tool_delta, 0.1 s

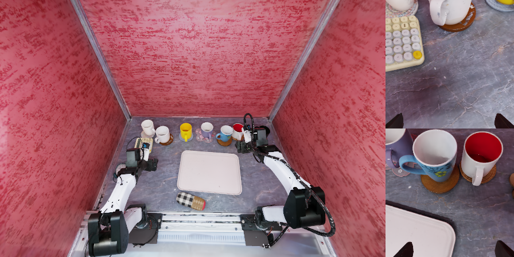R 292 756 516, -13 74 66, 98 0 19, 80. L -258 817 447, 14 72 68, 98 0 -19, 92. Camera 928, 0 76 64, 100 0 0

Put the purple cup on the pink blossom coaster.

R479520496496500505508 L500500500500500500501
